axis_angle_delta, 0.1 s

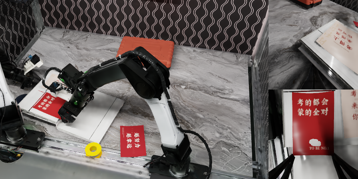R 136 139 57, 8 46 -88, 98 -18 0, 93. L 293 344 24, 33 -76 -57, -84 -51 20, 0. Camera -569 -286 938, 70 17 -70, 23 -97 0

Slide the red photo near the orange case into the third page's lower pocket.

right position: 0.0 -0.8 1.2; rotation: 0.98 -0.15 0.09 5.4; gripper: 9.4
left position: 0.0 0.0 0.0
